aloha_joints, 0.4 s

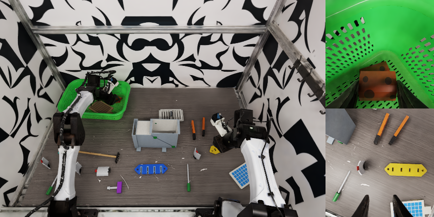R joints -10 69 63 -64 -14 -32, 261 -307 175, 38 17 -91, 42 -91 0, 32. L joints -1 152 134 -36 25 29, 636 221 41, 52 -42 -74, -62 -79 1, 53. Camera -108 -57 884, 62 -1 -79, -1 -100 1
[-0.013, 2.645, 2.346, -0.623, 0.433, 0.513, 0.59, -0.176, 1.196, 1.094, -1.109, -0.245, -0.564, 0.36]

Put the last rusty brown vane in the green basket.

[-0.013, 2.647, 2.352, -0.578, 0.456, 0.508, 0.14, -0.176, 1.196, 1.094, -1.109, -0.245, -0.564, 0.35]
